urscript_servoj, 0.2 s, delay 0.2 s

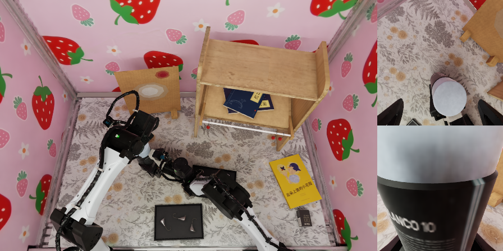R joints 47 143 77 64 -19 -1, 383 179 79, 41 91 -4, 91 -41 0, 69. L joints -27 102 108 -79 -26 -72, 369 204 263, 43 27 -86, 72 -68 14, 95. Camera 0 0 1085, 47 0 -88, -1 -100 0
servoj([0.8188, 2.4943, 1.3371, 1.1153, -0.3317, -0.0183]) # right
rq_move(71) # right
servoj([-0.4672, 1.7827, 1.8838, -1.3808, -0.4568, -1.2484]) # left
rq_move(0) # left

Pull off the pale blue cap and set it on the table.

rq_move(111) # right
servoj([-0.5347, 1.8330, 1.7676, -1.2283, -0.4688, -1.3141]) # left
